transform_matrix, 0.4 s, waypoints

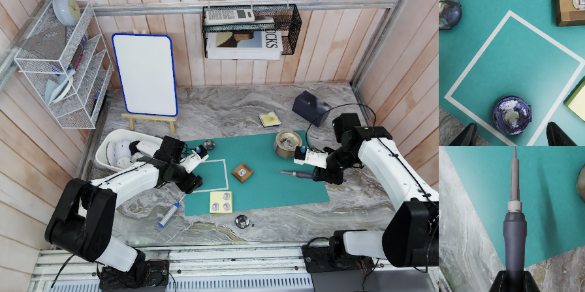R 225 -271 122, 11 26 -96, 93 -38 0, 15. L 290 122 48, 29 -41 -86, -81 -59 1, 65. Camera -141 43 871, 56 -2 -83, -7 -100 -2
right matrix: 0.362 0.926 0.108 0.225 0.890 -0.378 0.256 -0.271 0.278 0.004 -0.960 0.122; gripper: 0.015
left matrix: 0.514 -0.806 0.294 0.290 -0.691 -0.592 -0.415 0.122 0.508 0.010 -0.861 0.048; gripper: 0.065

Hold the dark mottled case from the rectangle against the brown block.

right matrix: 0.365 0.924 0.114 0.224 0.888 -0.382 0.255 -0.270 0.280 0.008 -0.960 0.122; gripper: 0.000
left matrix: 0.473 -0.822 0.318 0.294 -0.681 -0.570 -0.461 0.117 0.560 0.002 -0.829 0.053; gripper: 0.066
